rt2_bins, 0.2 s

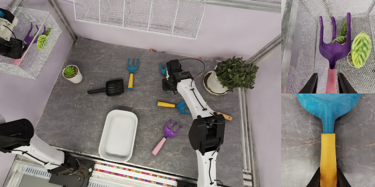R 512 -103 14, 26 6 -96, 23 -97 0, 24. L 428 544 333, 61 24 -76, 0 -95 -30, 37. Camera 152 -2 781, 35 7 -94, 19 -98 0

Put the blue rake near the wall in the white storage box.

0 114 139 144 128 130 122 255 131 122 160 121 97 128 148
